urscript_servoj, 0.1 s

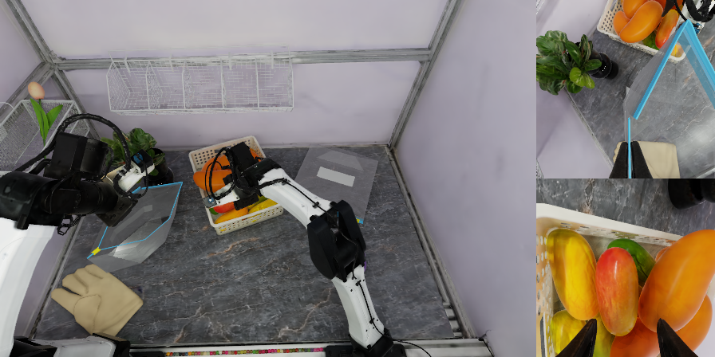R joints 36 126 112 -45 -6 -82, 437 36 118, 36 40 -84, 77 38 51, 57. L joints -17 76 104 -83 -7 31, 274 240 336, 57 -6 -82, -60 -71 -36, 1. Camera -121 -60 875, 63 -1 -77, -3 -100 -1
servoj([0.6320, 2.2010, 1.9525, -0.7773, -0.1125, -1.4294]) # right
rq_move(93) # right
servoj([-0.2937, 1.3184, 1.8078, -1.4468, -0.1189, 0.5355]) # left
rq_move(252) # left

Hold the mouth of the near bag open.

servoj([0.6350, 2.1992, 1.9460, -0.7987, -0.1228, -1.4283]) # right
servoj([-0.2942, 1.3342, 1.8274, -1.4414, -0.0716, 0.5425]) # left
rq_move(255) # left
